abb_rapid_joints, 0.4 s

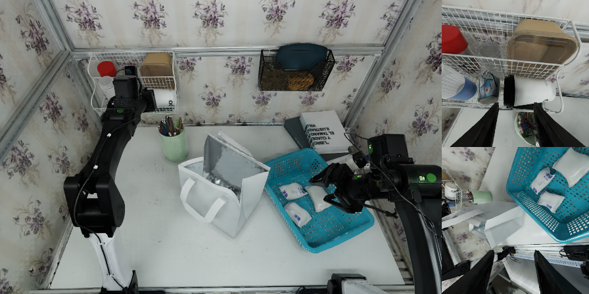R joints -3 65 86 -86 -29 40, 204 -229 306, 40 48 -78, -43 -66 -62, 60. L joints -2 114 110 -22 -1 -7, 587 296 313, 91 0 -41, 4 -99 9, 51. Camera -145 35 886, 65 -1 -76, -1 -100 0
T_ROB_R: MoveAbsJ [-3.1,64.7,86.3,-86.4,-28.6,39.9], vmax, fine, tool0;
T_ROB_R: g_MoveTo 60.0;
T_ROB_L: MoveAbsJ [-1.8,113.8,110.4,-21.6,-0.5,-6.6], vmax, fine, tool0;
T_ROB_L: g_MoveTo 50.6;

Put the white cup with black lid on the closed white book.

T_ROB_R: MoveAbsJ [3.2,68.7,94.9,-85.9,-38.4,34.8], vmax, fine, tool0;
T_ROB_R: g_MoveTo 65.7;
T_ROB_L: MoveAbsJ [-1.7,114.1,111.6,-21.6,0.1,-7.0], vmax, fine, tool0;
T_ROB_L: g_MoveTo 50.4;
